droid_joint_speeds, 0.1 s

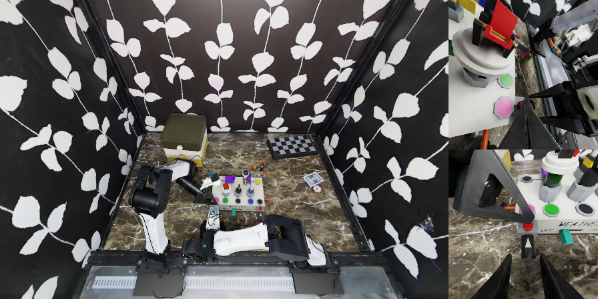R joints 89 126 88 -49 56 89, 154 101 67, 82 -1 -57, -3 -100 -2, 43. L joints -14 110 65 -70 59 76, 214 101 101, -43 -78 -45, -79 8 61, 0. Camera -118 68 886, 63 -1 -77, 0 -100 1

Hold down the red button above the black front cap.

[-0.04, -0.01, -0.06, 0.09, 0.00, -0.07, 0.53, -0.01, -0.01, 0.00, 0.00, -0.01, -0.02, 1.00]
